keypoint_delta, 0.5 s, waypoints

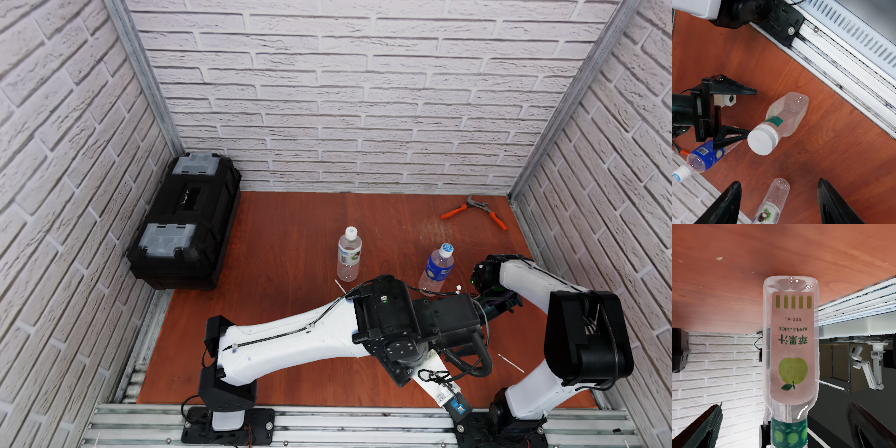R 254 772 290, -78 50 -37, 44 2 -90, 91. L 154 610 199, 32 94 15, -77 35 -53, 57. Camera 897, 2 78 63, 100 -2 0

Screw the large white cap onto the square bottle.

R503499498499503497505496490 L500500500497502498503498502
